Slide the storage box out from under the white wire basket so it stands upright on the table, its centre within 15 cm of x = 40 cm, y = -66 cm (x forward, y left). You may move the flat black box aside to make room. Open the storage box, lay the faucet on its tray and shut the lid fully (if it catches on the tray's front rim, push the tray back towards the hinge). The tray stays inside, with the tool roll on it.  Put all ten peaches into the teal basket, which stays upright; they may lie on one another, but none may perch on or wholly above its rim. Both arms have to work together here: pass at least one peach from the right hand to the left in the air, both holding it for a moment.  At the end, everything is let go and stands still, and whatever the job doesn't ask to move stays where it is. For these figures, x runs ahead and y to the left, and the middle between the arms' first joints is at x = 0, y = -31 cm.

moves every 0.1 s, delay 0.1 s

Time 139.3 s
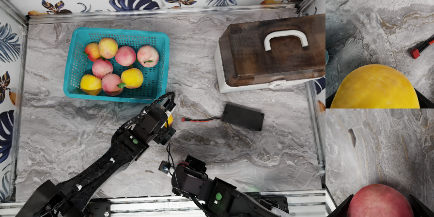C579 R512688230464592516542501591079 L497692274532587538575501434088

R502504498500499499460 L504494505501499498460
R501502499500500499460 L502496503501499499460
R501502500500500499460 L501498501500500500460
R501502500500500499460 L500499501500500500460
R502502500500500499460 L500499501500500500460
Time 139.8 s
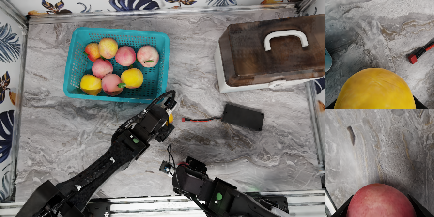C579 R513689230464592516542501591072 L498691275534586539575501434067

R508485496 L494486493
R514468493 L487473486
R523449486 L480455479
R526435483 L475442474
R529433476 L471442470
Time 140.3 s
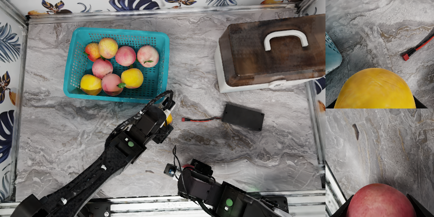C579 R517681228463591516542501591072 L496681273535584541575501434067

R536439469498500497490 L468449468496500504490
R539450466497501494490 L469457471495500505490
R540457467497502494490 L472458475495500505490
R531473478498503494490 L479473482496500504490
R522486489498504495490 L485489487496500504490
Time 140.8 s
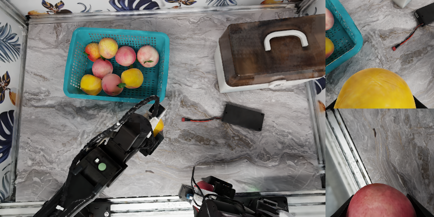C579 R525658217460590515539502592072 L489658265536583542575500434067

R514495498499504496490 L489502490496501504490
R508495500500503498490 L491504492497501503490
R504493501 L494502495
R502492501 L495501496
R500492501 L495500497
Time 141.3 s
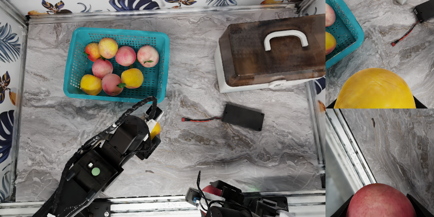C579 R530657216465593515541501591072 L487657263534585540575500434067

R499493501 L496499498
R499496500 L497499499
R500498500 L498500499
L499502499
L499502499
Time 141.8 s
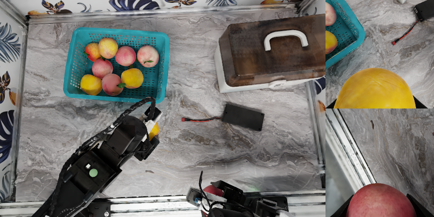C579 R530656216465592516542501591072 L486656263534585540575501434067

L499502499
hold
hold
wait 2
R493498513501501501490
R487495527502503503490
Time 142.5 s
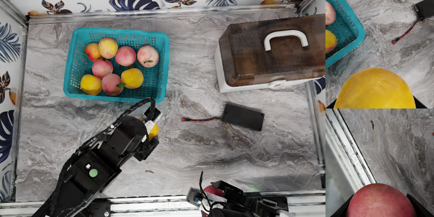C579 R530655216464592516542500591072 L486657262534585540575501434067

R486495526502503503490
R481496529502501504490 L494500508
R478496530502500504490 L486500515500501500490
R475493538502501506490 L481500521500502501490
R479493528502500506490 L488500515500503501490
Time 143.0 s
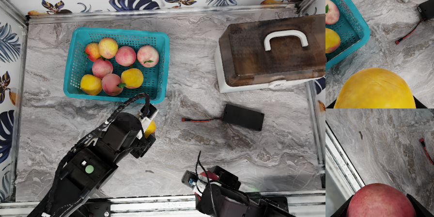C579 R526654228465591521549499587072 L483657265533585540576501435067

R478493527503499506490 L487499517499505501490
R478493529503499506490 L484499523499506501490
R474492537503501506490 L478498531499507500490
R479495531502501505490 L484498525500506500490
R479495530502500505490 L486498523499508500490
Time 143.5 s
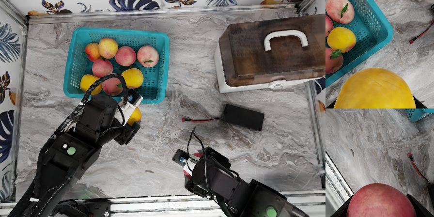C579 R519652240463589526553498585072 L472657274533586539576501435067

R478494532503500506490 L485498524499509500490
R476493539503502506490 L481498531499508500490
R479495530503501505490 L484500525499506500490
R479496530503501506490 L485500522498507500490
R479496533503501506490 L484500524498508500490
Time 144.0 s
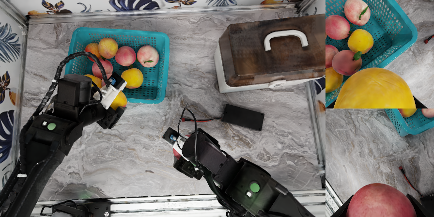C579 R513650252461587530557497582072 L462656284534586538573501432067

R476495541503502506490 L479499530498508500490
R480497532502502505490 L483500524498507500490
R479498531502501505490 L484502521498507500490
R479499533502502506490 L484502522497508500490
R476499541503503506490 L479501528497508499490
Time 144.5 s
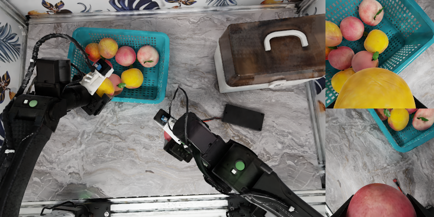C579 R506649264459584534560497580072 L452655293534587536570502428067

R481501533503502505490 L483503523498506499490
R481502533503502505490 L483506520497506499490
R480502536503502506490 L485508521496507499490
R476502544504503507490 L482509529497508499490
R481504533503502506490 L487509521497506499490
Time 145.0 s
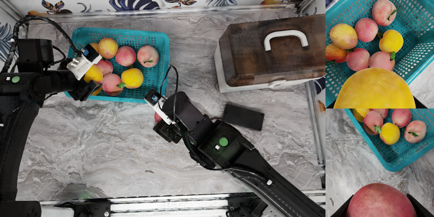C579 R499649277457582539564497577072 L442655304535587534566503425067

R481505532502503505490 L492519514496505499490
R480505535502503506490 L500525512496505498490
R476505544503504507490 L502531518497505498490
R483507534502504505490 L503526516497504498490
R483509533502504505490 L507525514499503498490
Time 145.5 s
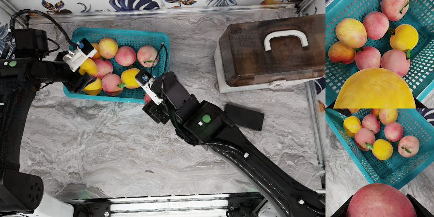C579 R492650290456578543567497574072 L437662310536588530564500423067

R481507535503504506490 L510523514501503498490
R478507544504505507490 L512527514501502498490
R484508535503504505490 L511528510500502498490
R485510535502504505490 L509525505498501498490
R484509537502504505490 L509517502497501498490
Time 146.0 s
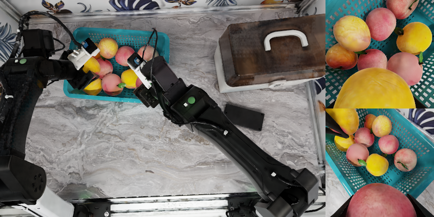C579 R485653302454575547570498571072 L436669314536588531563502423067

R480508544503505506490 L509511503498501498490
R486511533502504504490 L509511502498501498490
R487518531501504503490 L509511502498501498514
R485521533502505503490 L508510501498501498509
R483521538502505504490 L505506500498501498508
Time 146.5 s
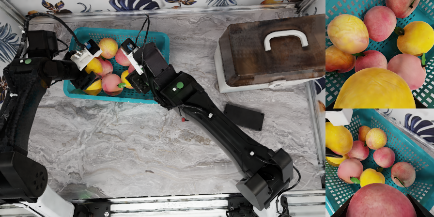C579 R479655314453572551573499568072 L438671315536588531562502422072

R486532536501505503490 L498489496
R488540533501504503490 L492473493
R491536527501504502490 L490467491
R491535522501503502490 L488464480500500500518
R492531518502502502490 L484462469501500500518
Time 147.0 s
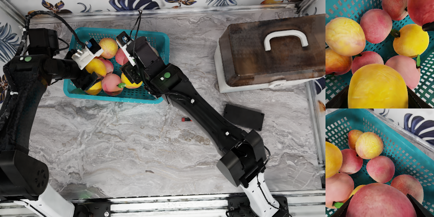C579 R473666324454571553575500566072 L439669314539588528562498421079

R492529517502502503490 L482458461502500501510
R494522514502502503490 L484465454
R496517511501501502490 L487476451
R499515507 L488488448
R499515505500501501514 L488492449
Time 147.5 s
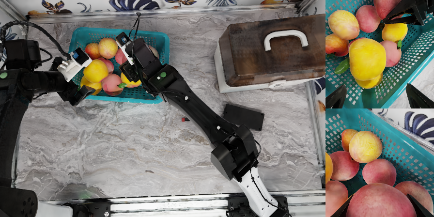C579 R470671327453569555576500565072 L434659300538588529563499422092

R500516504499501501509 L488491451
R500516504499501501508 L490489464502502500500
R505506498 L494488480503502500500
R509496492 L496491491503502500500
R510485488 L498496492
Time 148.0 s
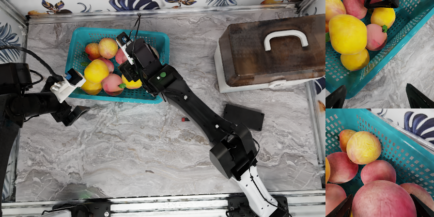C579 R470672328453568556577500564081 L432658287539588529563498422092

R510482488 L498496492
R510477488 L497495493
R509474488 L497494494
R509471488 L497494495
R508469489 L499495496
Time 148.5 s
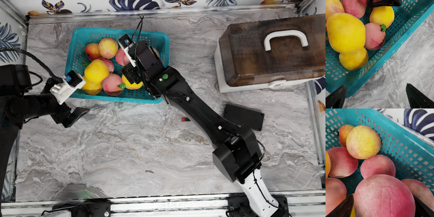C579 R473672326454569555577500564081 L432658286539587529562499421092

R507468490 L500498497
R507470490 L500501497
R507471490 L500502498
R507472490 L500502499
R506474491
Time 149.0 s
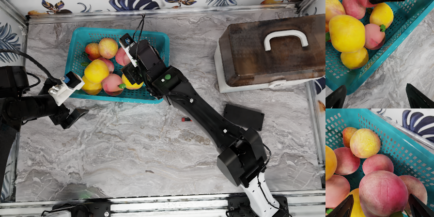C579 R474668324454569555577500564081 L431657285539587530561500421092

R506476492
R505478493
R505480493
R504480493
R504479494
